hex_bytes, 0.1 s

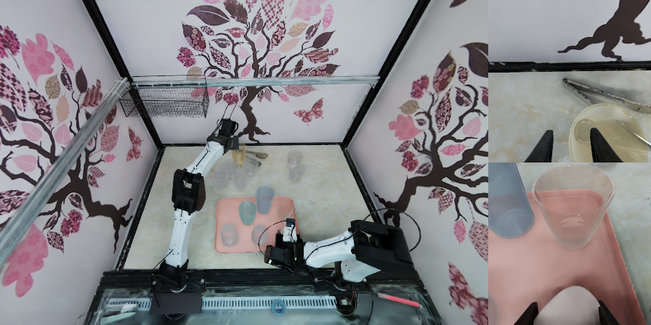R 164 855 316, 1 58 82, 100 3 -4, 50. L -82 726 741, 5 70 72, 100 -5 -3, 34. Camera 896, -1 77 64, 100 1 0

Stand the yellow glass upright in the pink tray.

7DE8118147F47FF7FA8287D180D8527EF7C08079A7
